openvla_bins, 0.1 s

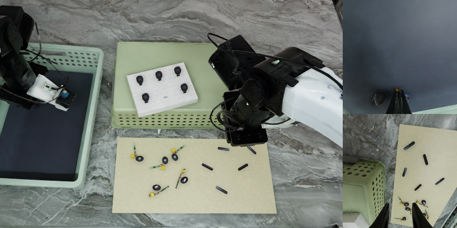R 128 35 653, -6 35 94, 11 93 -34, 33. L -322 -30 753, -5 45 89, -32 84 -44, 3. Camera 712, 6 -44 -90

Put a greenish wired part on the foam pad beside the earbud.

128 128 128 128 128 128 90 128 126 127 128 128 128 0
